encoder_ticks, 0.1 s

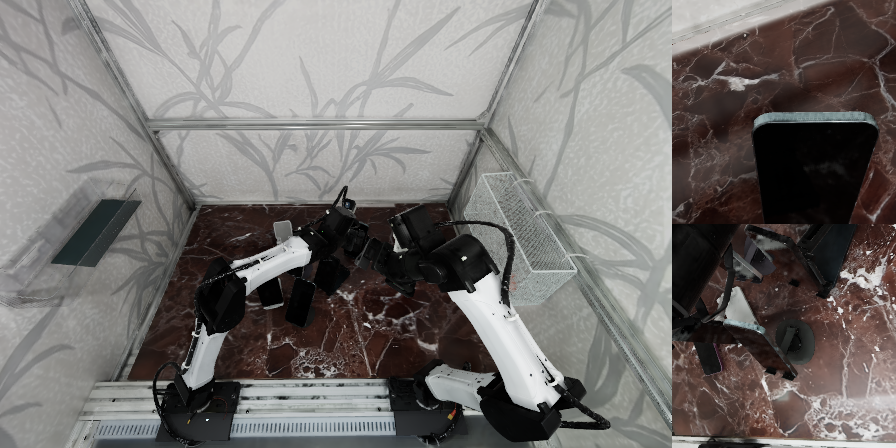R joints 32 69 95 -82 -8 56, 204 -151 333, 39 42 -82, -27 -80 -54, 93. L joints -47 124 106 -21 -17 -13, 447 -102 179, 72 -34 -61, -43 -90 -1, 93. Camera -123 -57 890, 64 -1 -76, -1 -100 0
2408,2832,3123,1118,1955,2688,93,1513,3457,3253,1811,1852,1900,93

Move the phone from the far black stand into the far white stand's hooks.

2408,2832,3123,1118,1955,2688,94,1512,3578,3399,1788,1847,1896,94
